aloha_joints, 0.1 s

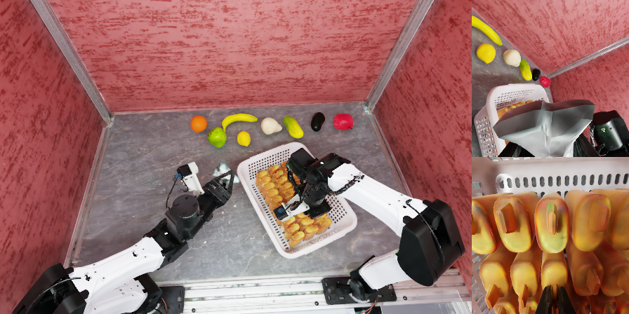R joints 31 86 63 -66 -1 -80, 216 -175 93, 0 1 -100, 93 36 0, 5. L joints -46 63 24 34 -12 -63, 276 62 223, 82 -57 -9, -21 -43 88, 41. Camera -107 44 890, 56 -1 -83, -5 -100 -2
[-0.808, 1.096, 0.416, 0.597, -0.209, -1.102, 0.45, 0.544, 1.506, 1.101, -1.159, -0.012, -1.400, 0.06]

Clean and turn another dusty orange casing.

[-0.808, 1.096, 0.416, 0.597, -0.209, -1.102, 0.33, 0.544, 1.475, 1.154, -1.231, -0.011, -1.400, 0.00]
